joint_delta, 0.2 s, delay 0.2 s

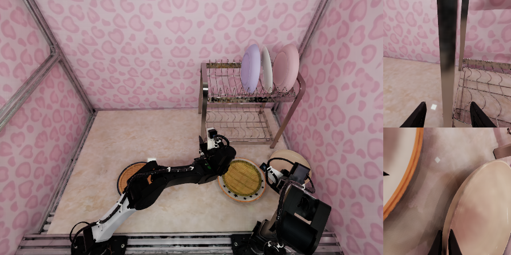R joints -37 78 25 0 -12 -79, 264 -461 21, 59 -18 -79, 54 -63 55, 7. L joints -62 140 107 15 -76 -18, 412 -121 157, 96 26 -9, 26 -97 0, 56. Camera -130 -52 873, 64 0 -77, -1 -100 -1

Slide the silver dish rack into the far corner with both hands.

R536364488387518530493 L500500500500500500501
